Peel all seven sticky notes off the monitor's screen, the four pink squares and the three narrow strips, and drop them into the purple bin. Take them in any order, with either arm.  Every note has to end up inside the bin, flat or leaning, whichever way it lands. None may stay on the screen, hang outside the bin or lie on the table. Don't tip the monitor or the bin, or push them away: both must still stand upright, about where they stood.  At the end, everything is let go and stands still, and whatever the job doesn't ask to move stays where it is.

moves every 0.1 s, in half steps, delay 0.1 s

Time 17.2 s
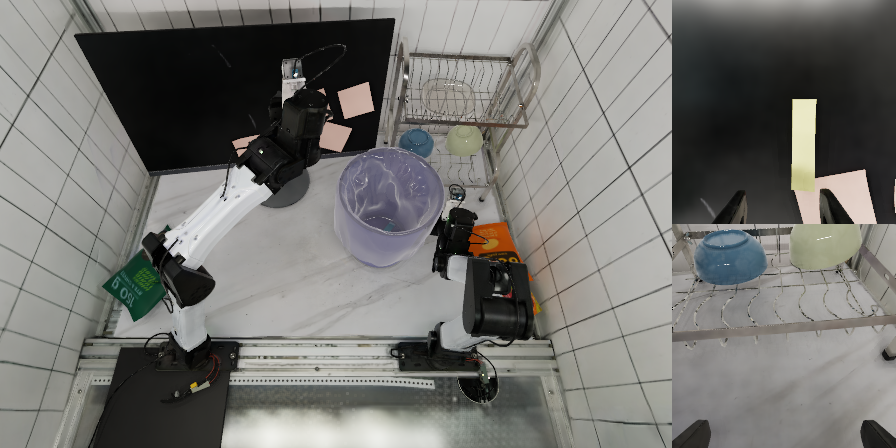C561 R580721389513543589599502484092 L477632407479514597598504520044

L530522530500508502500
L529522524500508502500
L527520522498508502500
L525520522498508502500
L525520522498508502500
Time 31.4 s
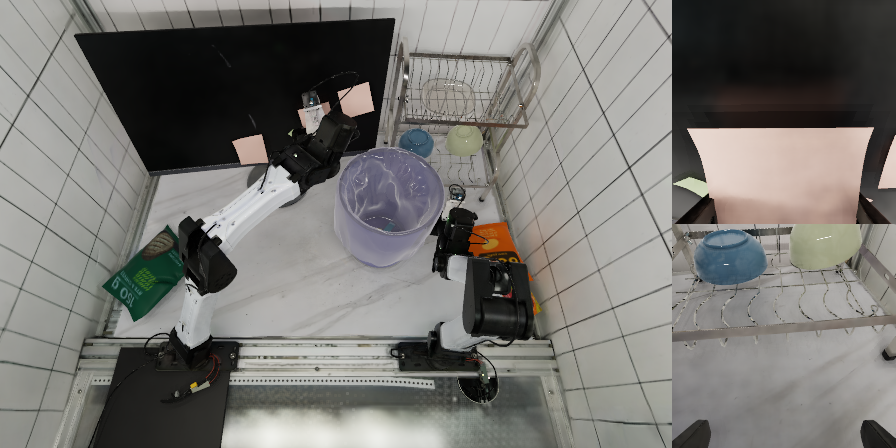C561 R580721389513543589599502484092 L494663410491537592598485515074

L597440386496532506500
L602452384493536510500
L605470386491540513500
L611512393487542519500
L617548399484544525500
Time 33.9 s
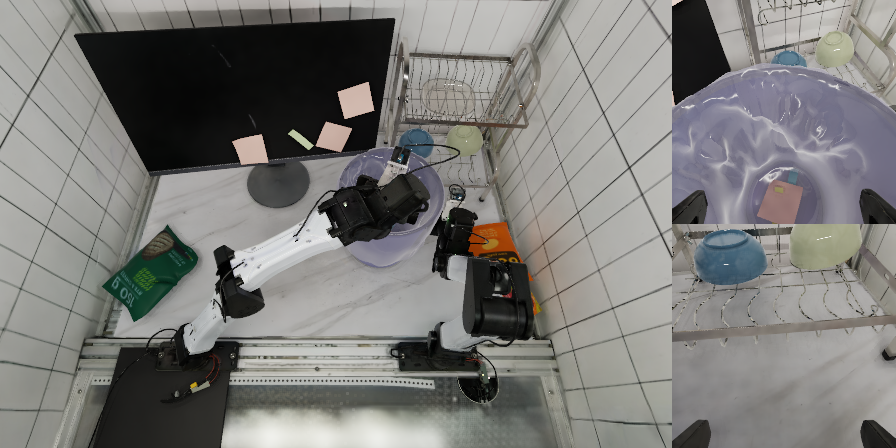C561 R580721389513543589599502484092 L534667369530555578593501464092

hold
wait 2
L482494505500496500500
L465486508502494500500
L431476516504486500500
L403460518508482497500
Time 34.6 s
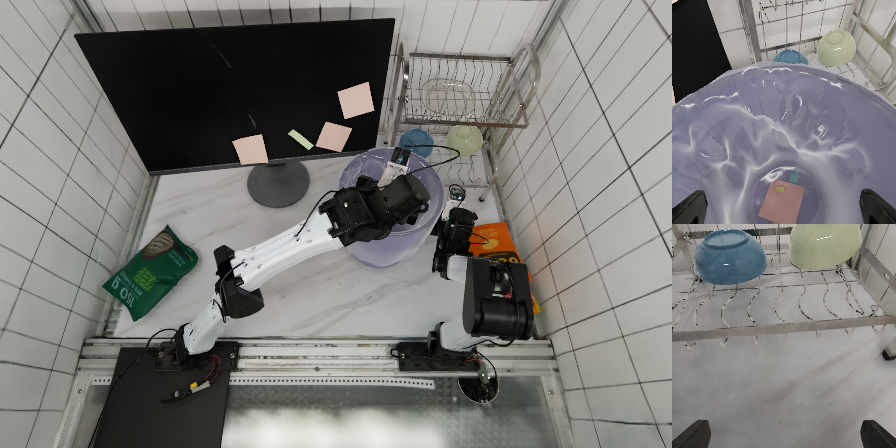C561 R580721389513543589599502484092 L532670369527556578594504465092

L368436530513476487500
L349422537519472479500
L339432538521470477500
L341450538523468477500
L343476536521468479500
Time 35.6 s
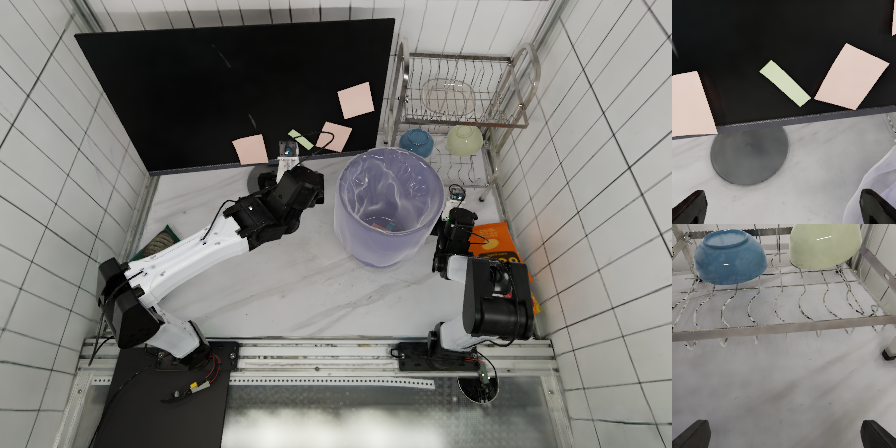C561 R580721389513543589599502484092 L472672383497542591600499504092

L378520552525476486500
L394518553523482485500
L430506554521492487500
L455502551519498487500
L481494541515504489500
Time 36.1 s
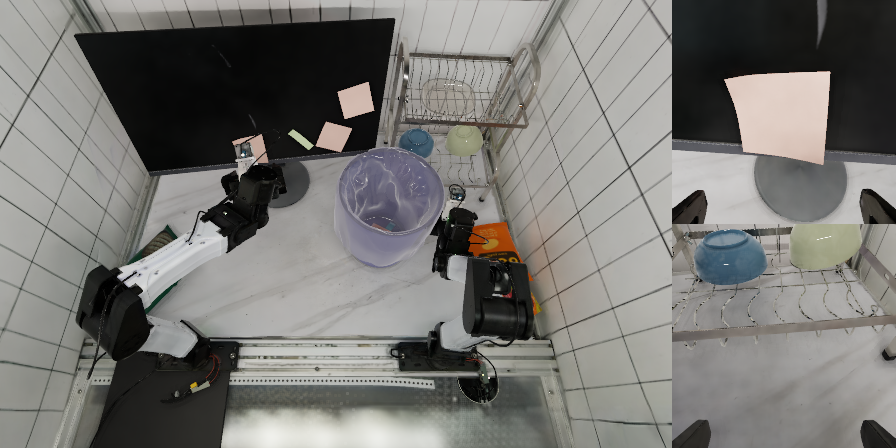C561 R580721389513543589599502484092 L450680393482535592598495521092

L496502534508506493500
L505508518504508496500
L507506508502508496500
L506500502502508496500
L504500500502506496500
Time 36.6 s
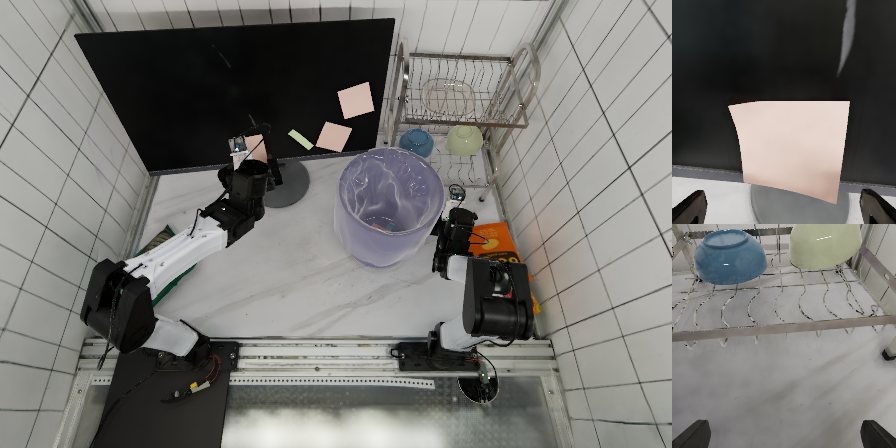C561 R580721389513543589599502484092 L448680399483531594598492520092

L502502498500506498500
hold
L500504498
L498502496
L498496496
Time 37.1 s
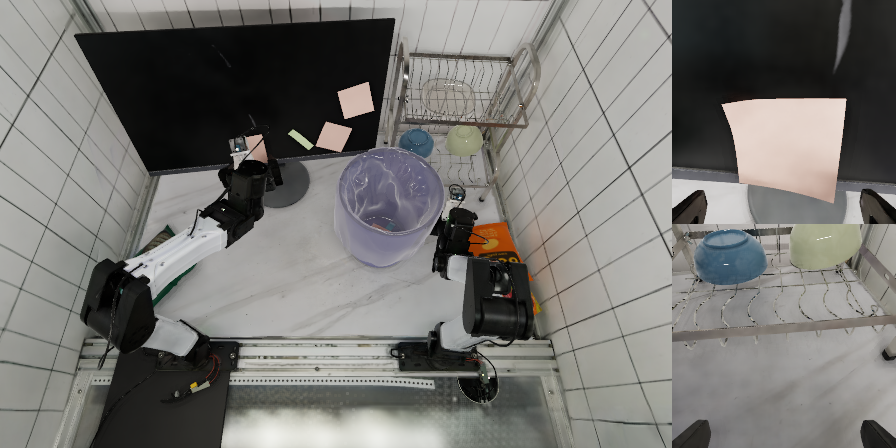C561 R580721389513543589599502484092 L448681399485531594598492518092

L498494496
L498490498
L498490498
L498494500
hold
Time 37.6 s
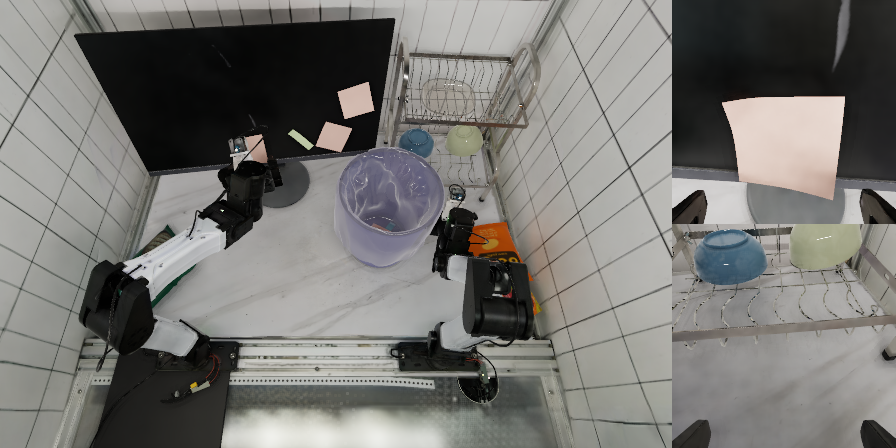C561 R580721389513543589599502484092 L448680398486531594598491518092

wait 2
L502500504
L503500510
L503502518
L504504524
L504506530
L508506533
L506504532
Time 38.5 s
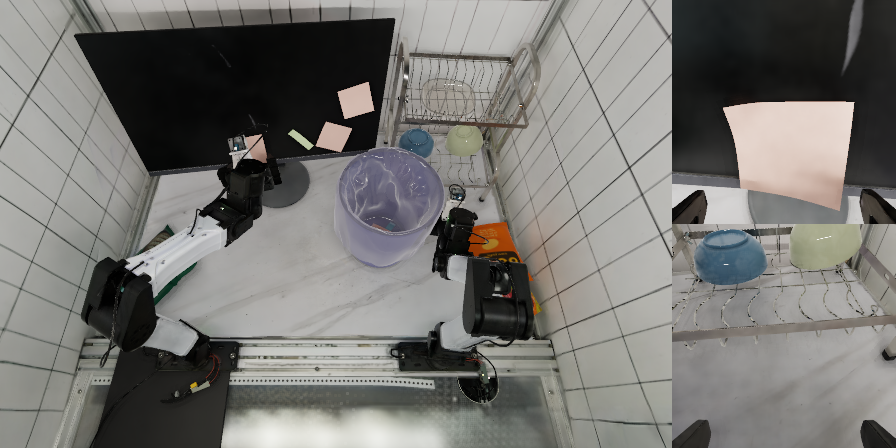C561 R580721389513543589599502484092 L447681401485531594598491519092

L506502532
L508502533
L508504533
L506502530
L504502526
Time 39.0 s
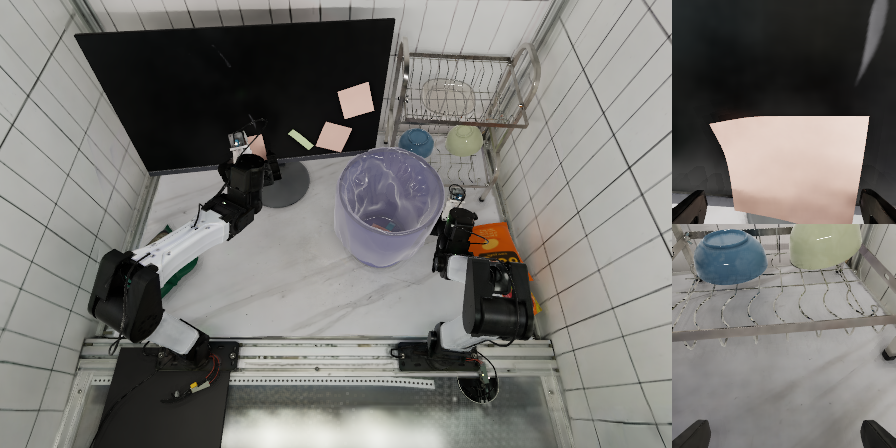C561 R580721389513543589599502484092 L447682405485531594598491519092

L505502522
L505500518
L507500516
L507500514
L507500512
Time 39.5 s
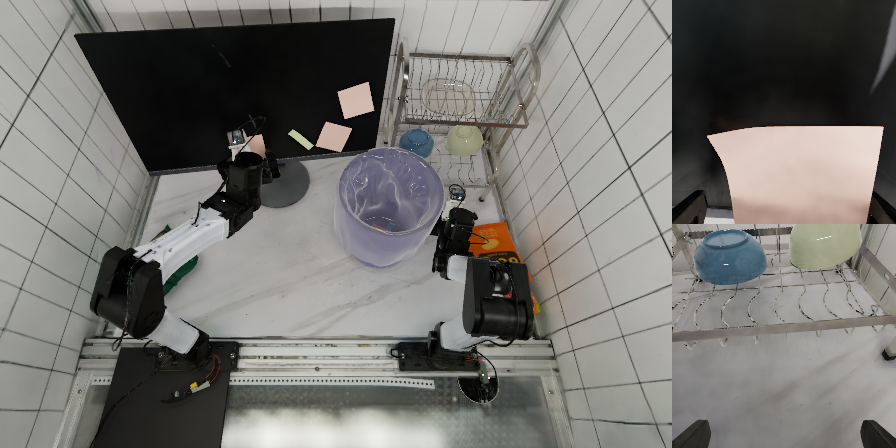C561 R580721389513543589599502484092 L446683406485531594598491518092

L509500513
L509502513
L507502512
L507502510
L504500506
L504500504
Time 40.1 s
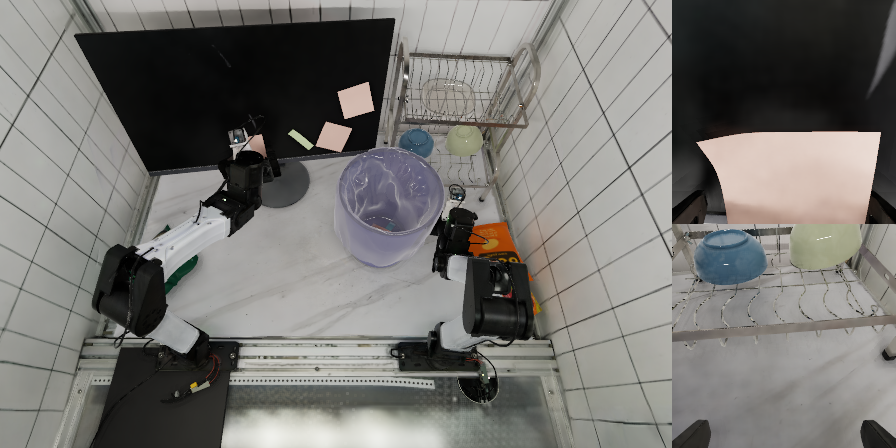C561 R580721389513543589599502484092 L446683407485531594598491518092

L504500504500500500495
L504500504500500500495
L504500504500500500490
L506500504500500500490
L506500504500502500490
L504500504500500500490
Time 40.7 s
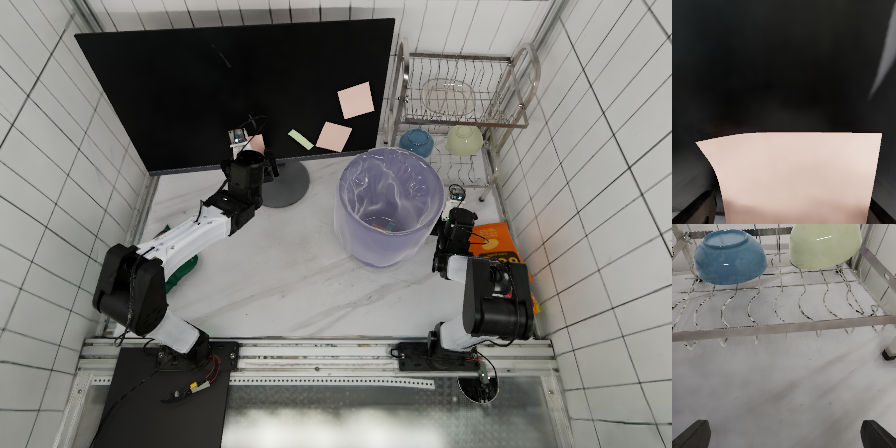C561 R580721389513543589599502484092 L446683407484531594598492519078

L502500504502500500490
L502500504502500498493
L502500504502500498495
L502500504502500498495
L502498504502500498505
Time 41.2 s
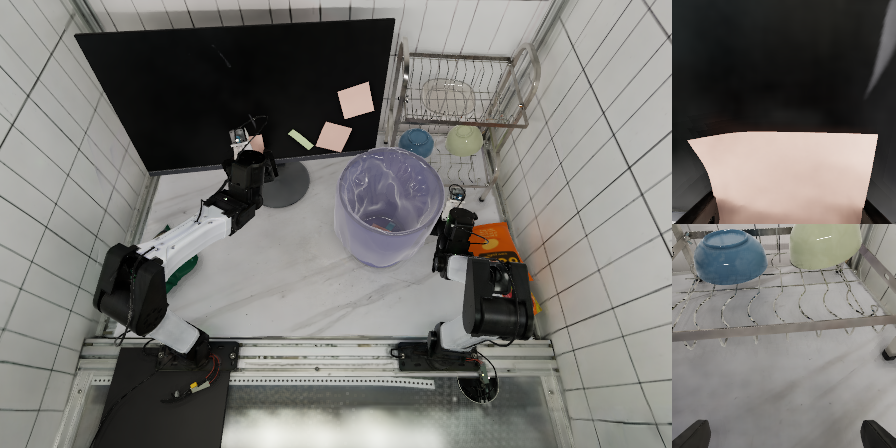C561 R580721389513543589599502484092 L446683407484531594598492519075

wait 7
L504496496
L507494488
L520486473500502500500
L533480460498504500500
L560464446494508504500
L582448435492510505500
L599430432489510509500
L604430432485510515500
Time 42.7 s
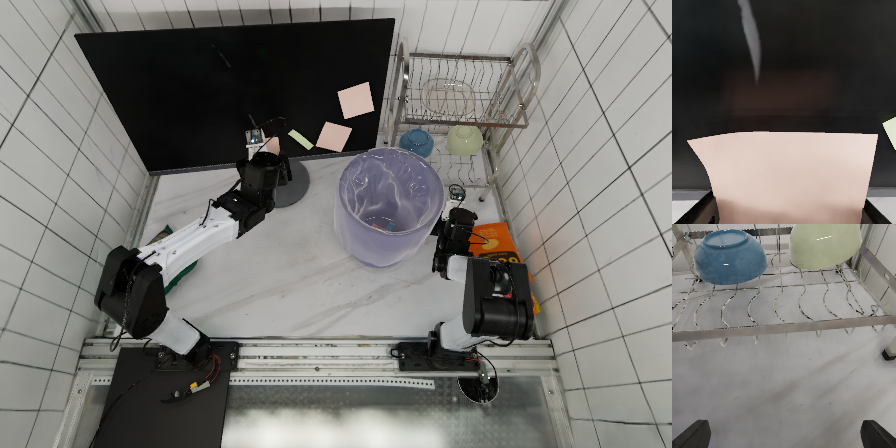C561 R580721389513543589599502484092 L460677402492532594599493510075

L604438434481510521500
L604460440476510527500
L596484446474510532500
L588490447476510535500
L577494449478510535500
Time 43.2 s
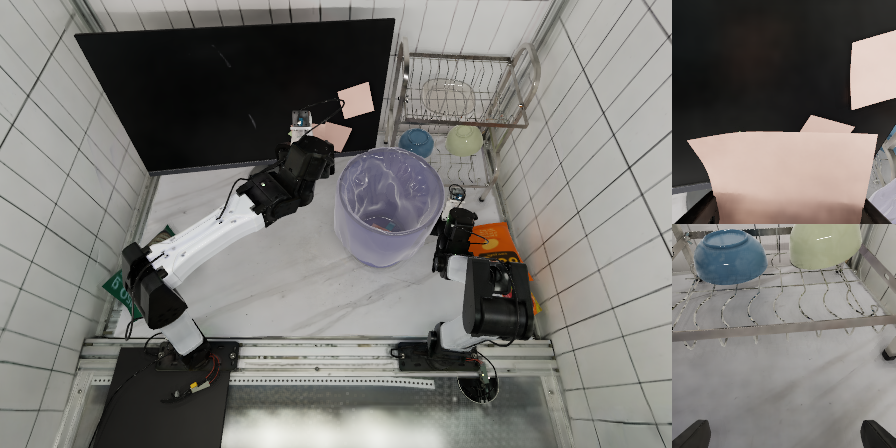C561 R580721389513543589599502484092 L491657393506536593600498494075

L573492449482510533500
L582510441482514529500
L592526436482518527500
L603556426481522523500
L609574421479524519500
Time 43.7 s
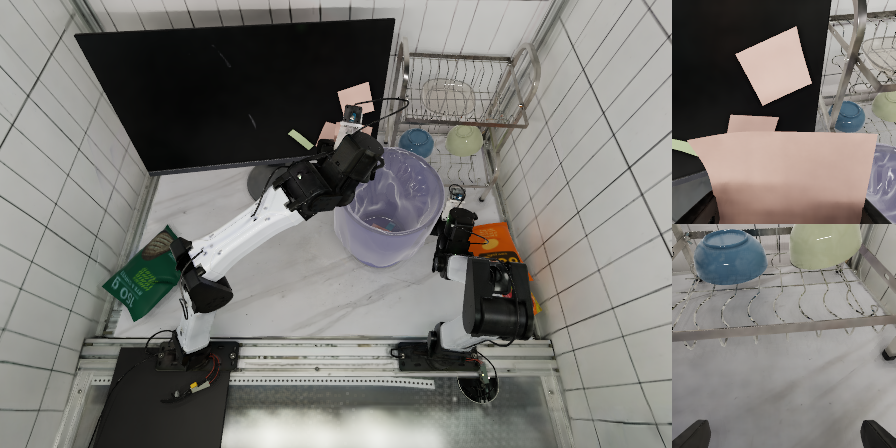C561 R580721389513543589599502484092 L512651385515541590598504481075

L597586422479524515500
L587582427481522511500
L558568442486514507500
L541550457490510503500
L520532473492504503519
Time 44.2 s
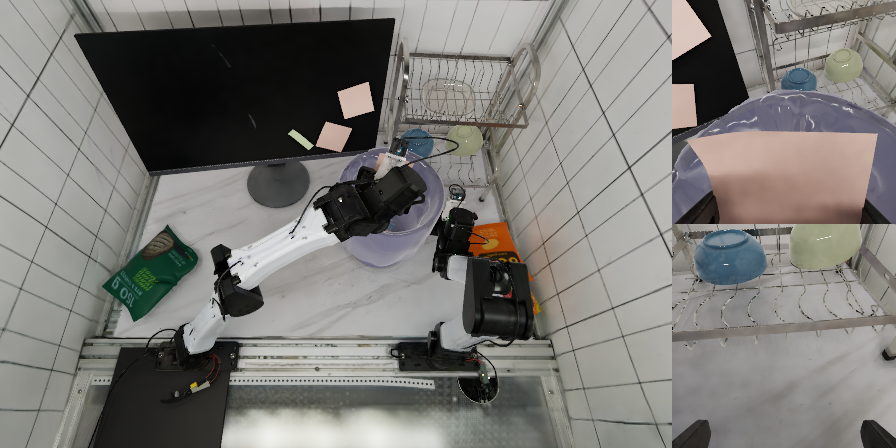C561 R580721389513543589599502484092 L532662372528549583594506465075

L507524484494500504519
L501520490496498504513
L497522490496498506500
L495520490497498508500
L495520490497498508500
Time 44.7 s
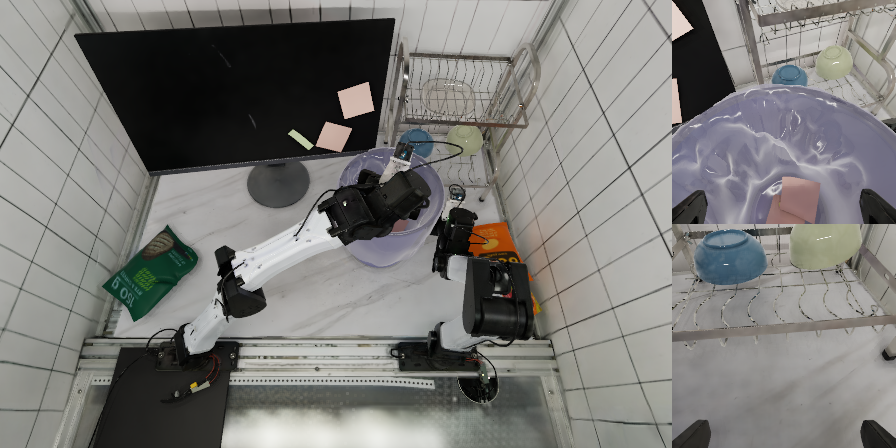C561 R580721389513543589599502484092 L535663371530550581593503464092

L495520490497500508500
L493516492497498508500
L492506496
L492490499
L494486504
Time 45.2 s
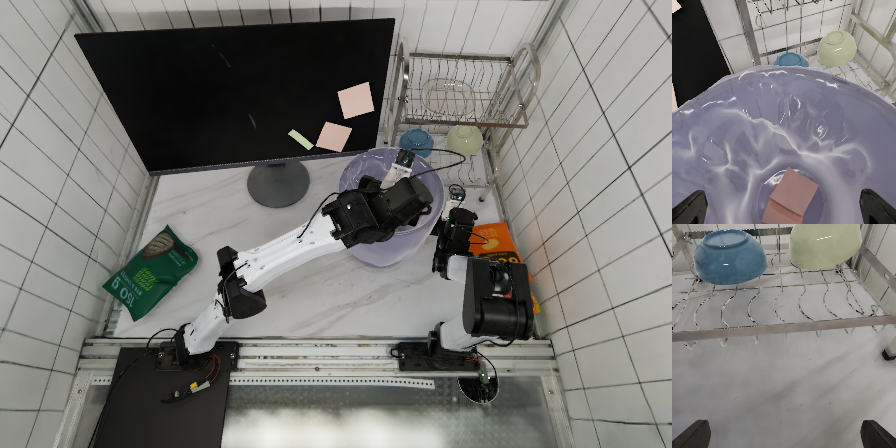C561 R580721389513543589599502484092 L534667369528553580593506464092

L496490504
L498490504
L498490502
L500492502
hold
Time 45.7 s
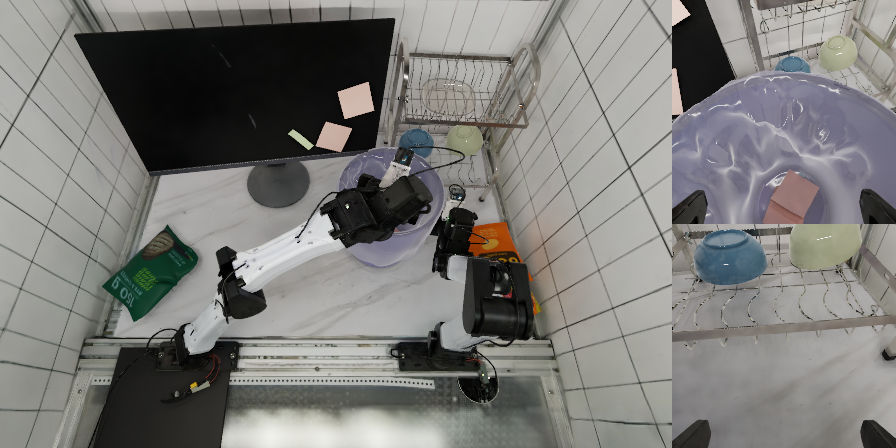C561 R580721389513543589599502484092 L534665370528552581593506465092

L500506502
L502508500
L502508500
L502508500
L502508500
L502508500
L502508500
L502508500
L502508500
L502506500
L502506500
hold
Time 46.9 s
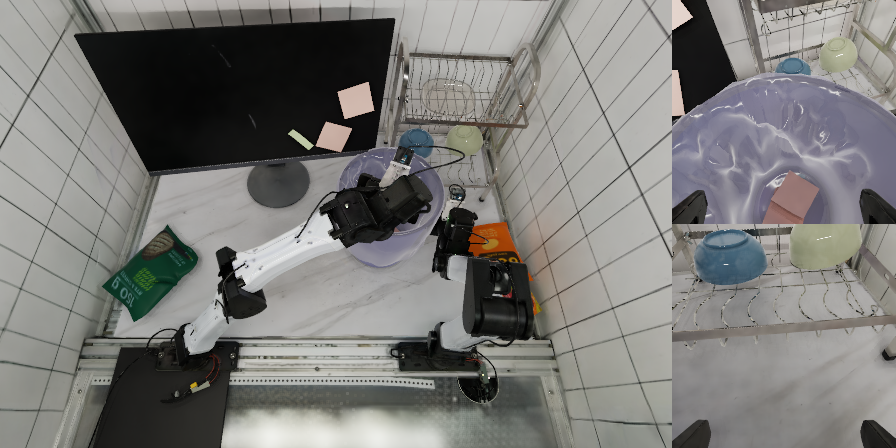C561 R580721389513543589599502484092 L534666370527552581593506465092

hold
hold
hold
L488492505500498496495
L475486510499496492495
L453472517499492484490
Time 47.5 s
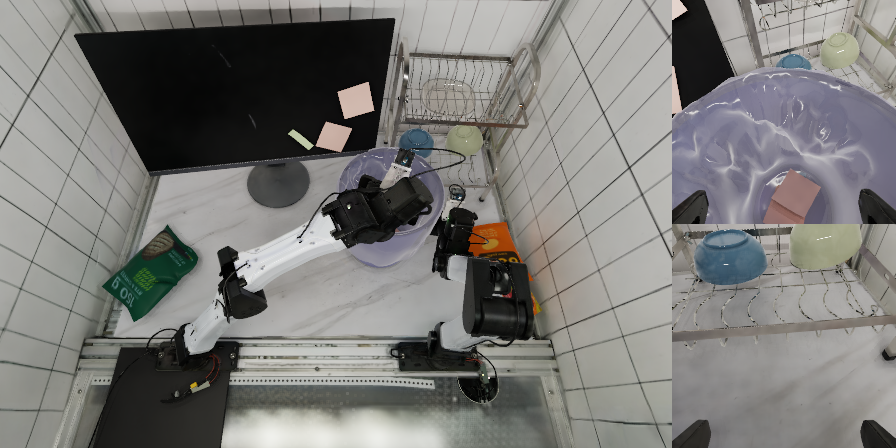C561 R580721389513543589599502484092 L534669370526554580593508465090

L435432516502488468490
L402402534505482452490
L385388547506478438490
L372396558504476430490
L370408562503474426490
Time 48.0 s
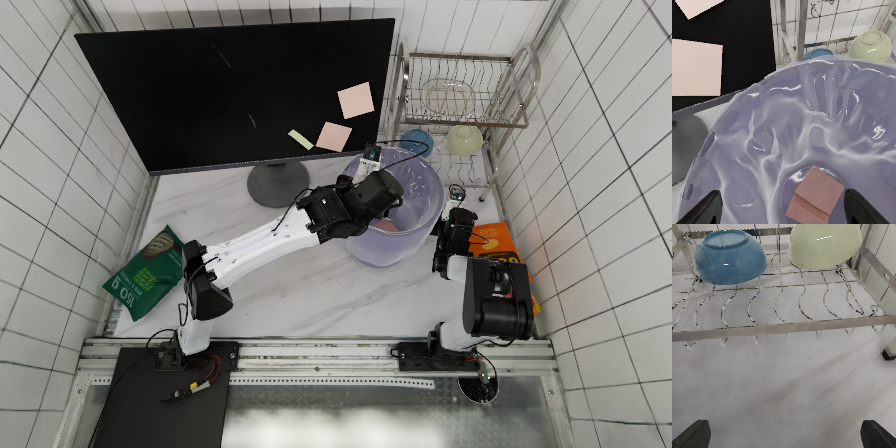C561 R580721389513543589599502484092 L514667376521553582597495478070

L372424560505474426490
L376436554507472426490
L387454549511470427490
L395464547515468427490
L429490550522462433490
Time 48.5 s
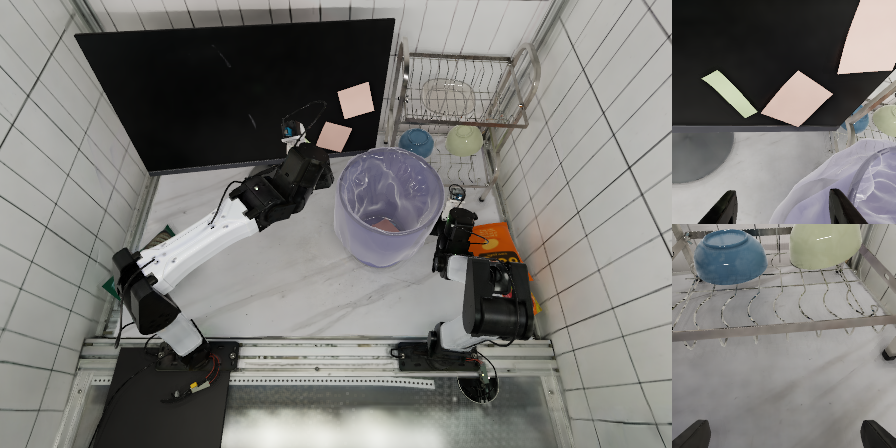C561 R580721389513543589599502484092 L487665388517547587594465500053

L458510555528456442490
L496526560531454454491
L516538565532454464494
L520532565528462474500
L516518559523472481500
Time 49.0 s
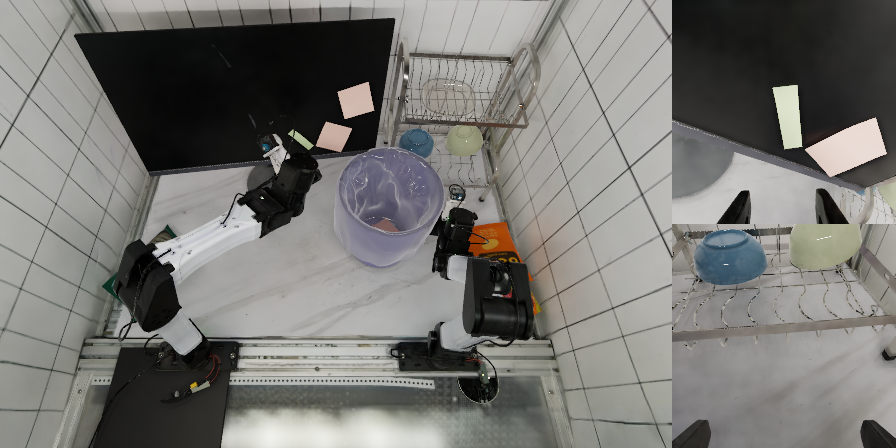C561 R580721389513543589599502484092 L481680400499535594580444521039

L503488546521482483500
L498464538519490485500
L498450526517494485500
L499450520515496487500
L497456516513496491500
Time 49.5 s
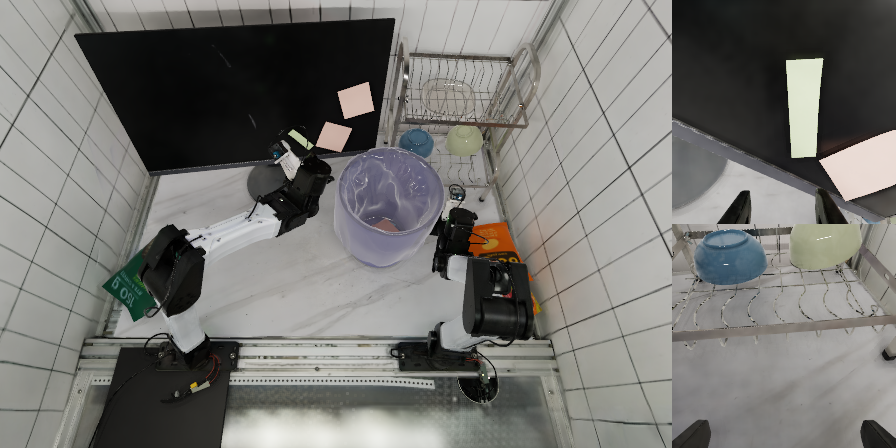C561 R580721389513543589599502484092 L483683405495530595577440523039

L497462514510498493500
L497466512508498493500
L497468512508498495500
L499472510506498494500
L500480506
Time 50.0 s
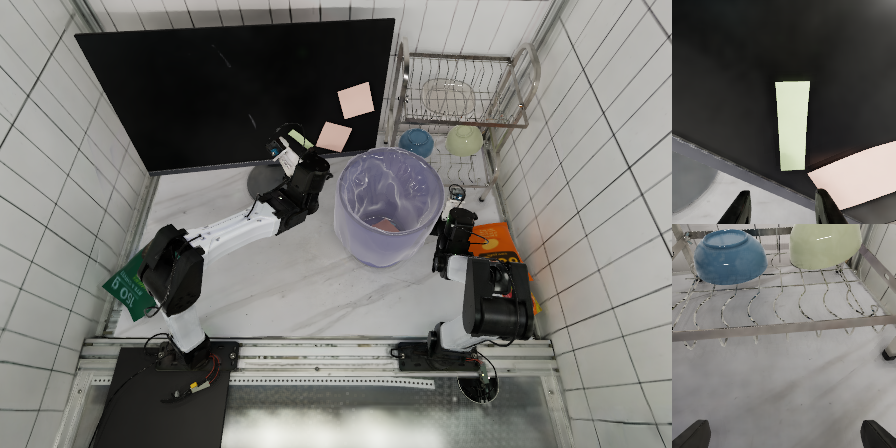C561 R580721389513543589599502484092 L482680406494527596575437522039

L500492502
hold
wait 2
L502502504
L501504510
L503504518
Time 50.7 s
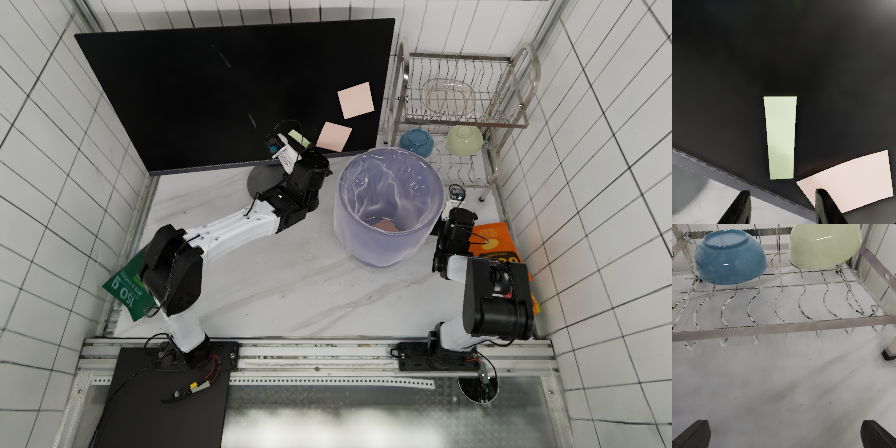C561 R580721389513543589599502484092 L483678407494526596574436522039

L503504522
L503502522
L505504522
L507504520
L509506523
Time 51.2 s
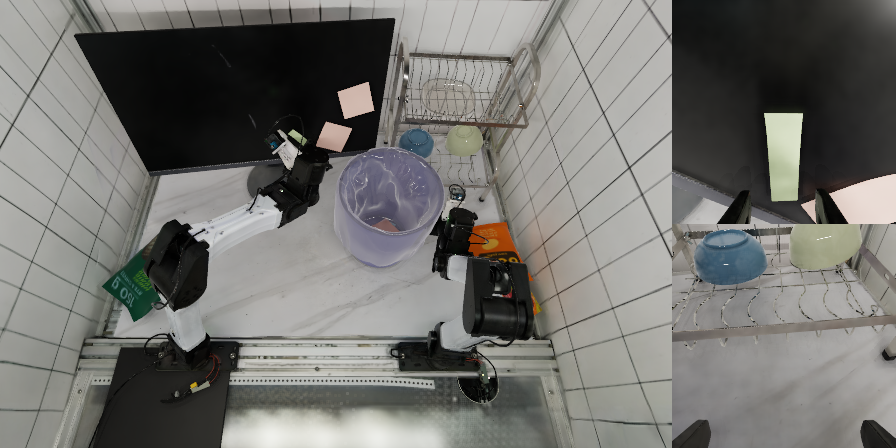C561 R580721389513543589599502484092 L481679411492526596574437523038

L509506519
L509504517
L507504510
L508502506
L508502504
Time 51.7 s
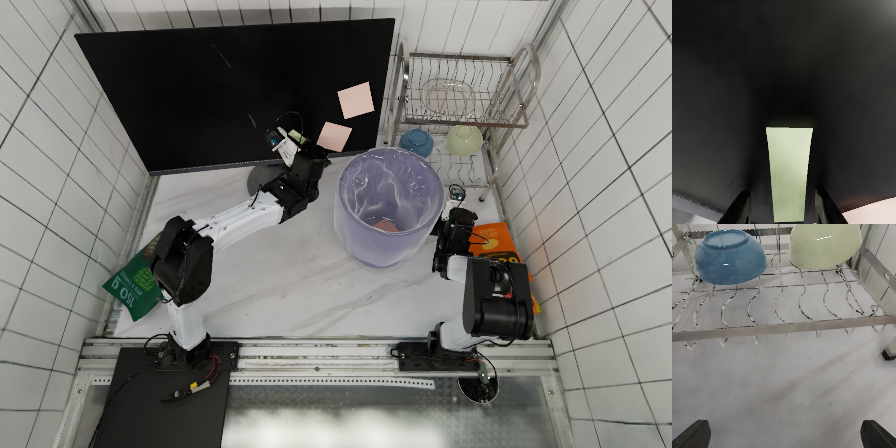C561 R580721389513543589599502484092 L481681414491526596574437524038

L508502504
L508502504
L508502504
L508502504
L506502504
L506502504
L504502504
L504502504500502500495
L504502504500502500495
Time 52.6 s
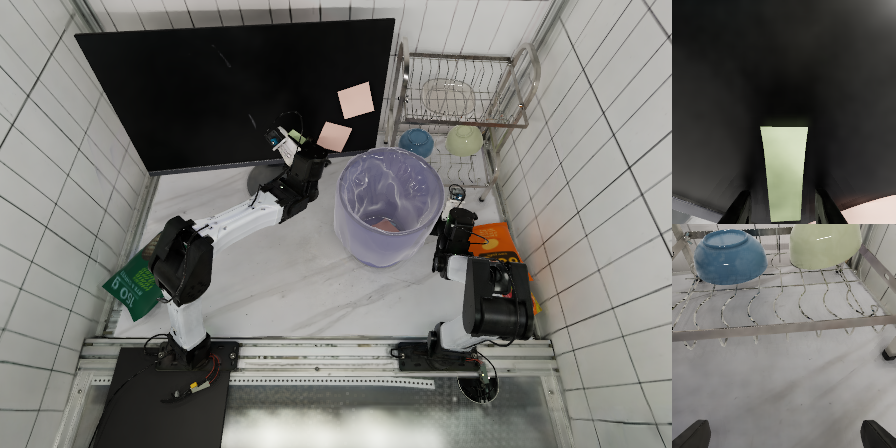C561 R580721389513543589599502484092 L481681414493526596574437523037

L502504502498500500490
L502502502498500500490
L502502502500500500490
L500502502500500500490
L500502502500500500490
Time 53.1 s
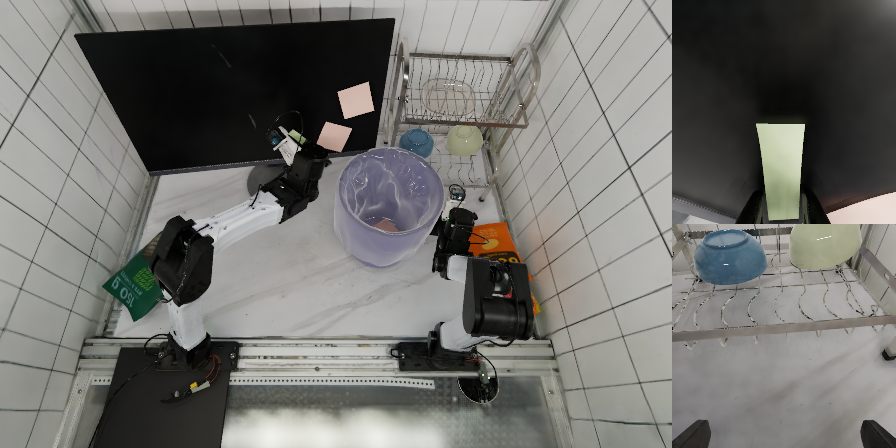C561 R580721389513543589599502484092 L482681414494527596575437522019

L500500502500500500491
L500500502500500500493
L500500502500500500495
L500500502500500500495
L500500502500500500505
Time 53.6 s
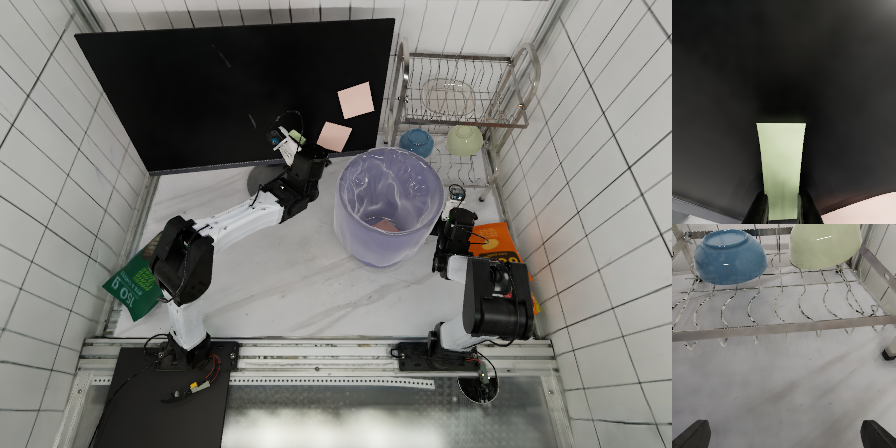C561 R580721389513543589599502484092 L482681414494527596575437522018

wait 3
L500498494
L501496486
L504484470498502500500
L509472454498504500500
L518444433494514504500
L525416417490522505500
L549386399485536509500
L567370394481544511500
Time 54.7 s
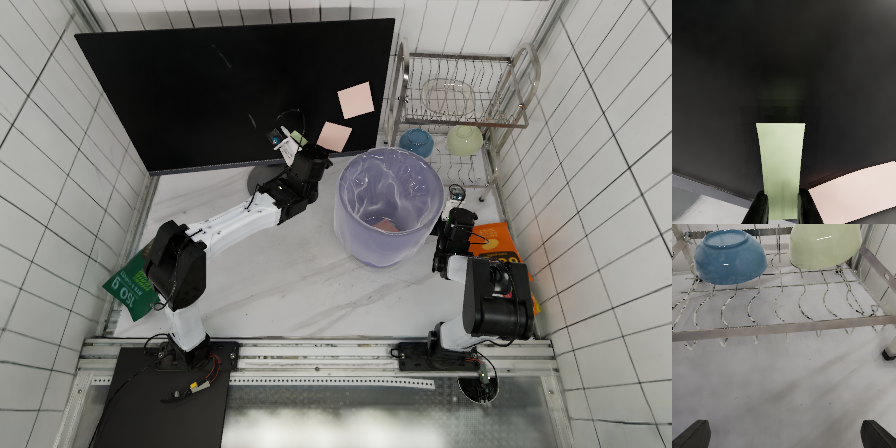C561 R580721389513543589599502484092 L486673408501530595577439519018

L587396389477550521500
L602438384472552532500
L614494381469550542500
L624538386469548548500
L625580392470544554500
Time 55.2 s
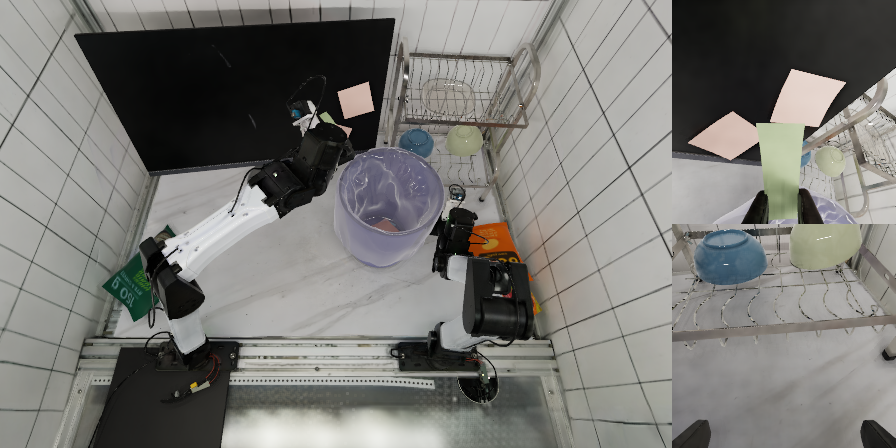C561 R580721389513543589599502484092 L505650392525534590582443499018

L619592391474542554500
L597582400481536549500
L578566409485530541500
L549548429490522531500
L532540444492518526500
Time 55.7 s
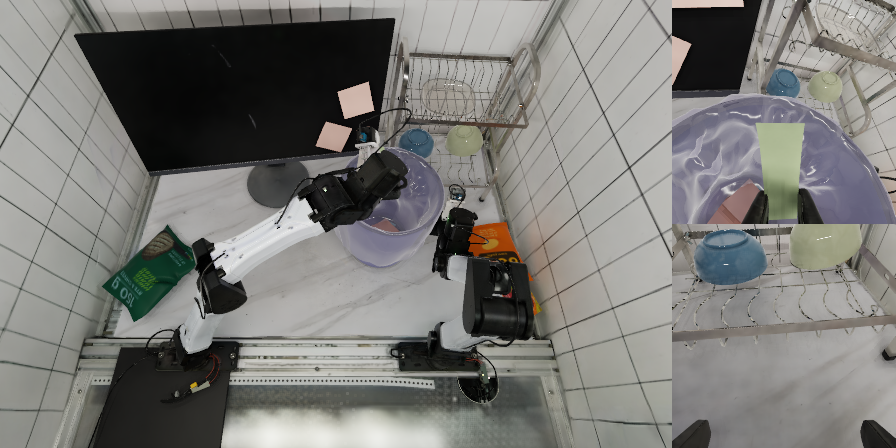C561 R580721389513543589599502484092 L532663375537552577591464481018

L511530461493510520527
L500518470495506516527
L496510476497504512517
L494510476497504510500
L496508476497504508500
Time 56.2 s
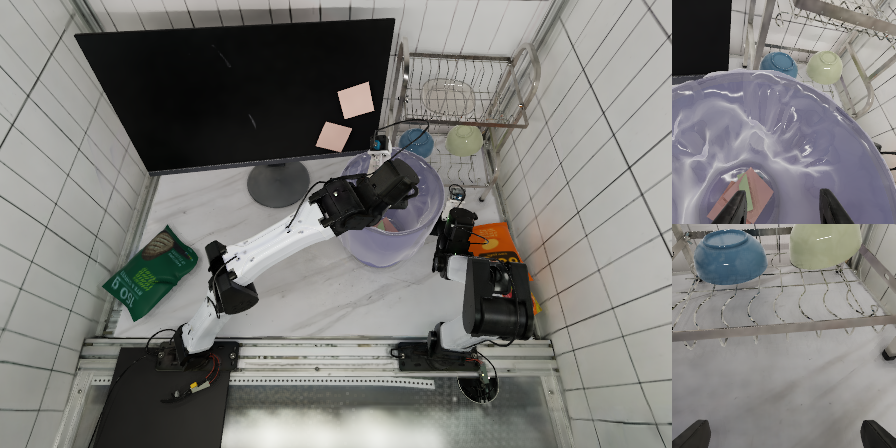C561 R580721389513543589599502484092 L534666373537555575592468479044

L496508476497504508500
L495508478497502508500
L493504486
L492496494
L492492501
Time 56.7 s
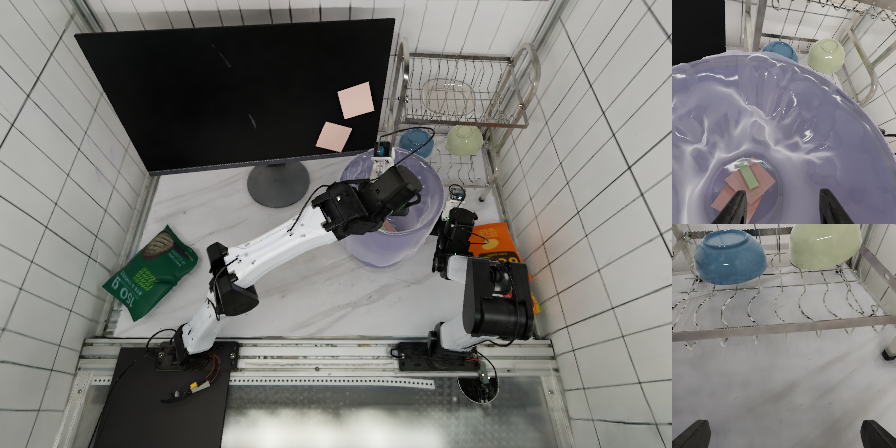C561 R580721389513543589599502484092 L534668370536558573593472477044

L494490504
L494488504
L496488504
L496488504
L496488504
L496488502
L496488502
L498488500
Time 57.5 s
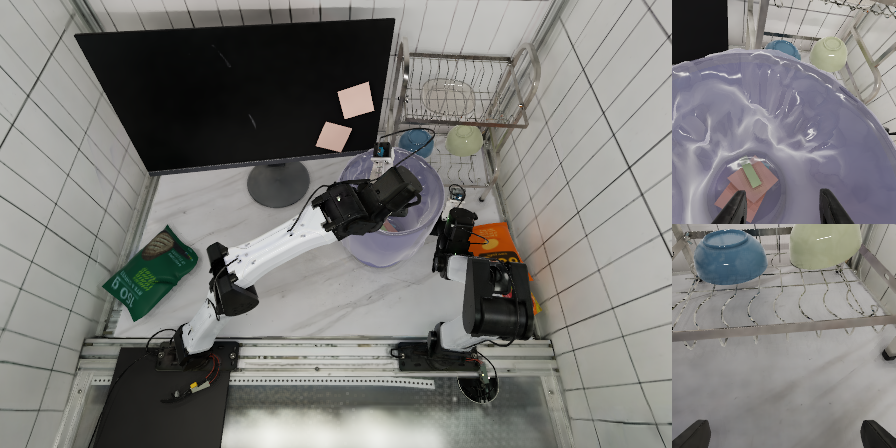C561 R580721389513543589599502484092 L533668370535558573593473477044

L498490500
L500492500
L500494500
hold
hold
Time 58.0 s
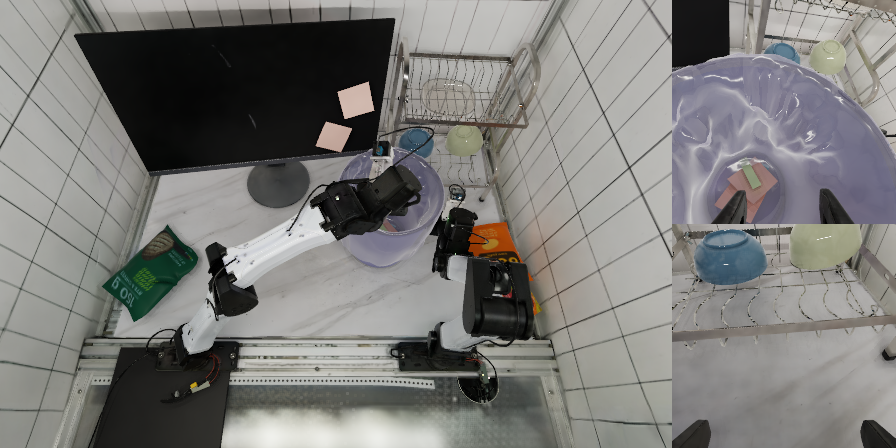C561 R580721389513543589599502484092 L533667370535558574593472477044

hold
hold
hold
L488490507498498496540
L475478514499496492540
L448456523497494486531
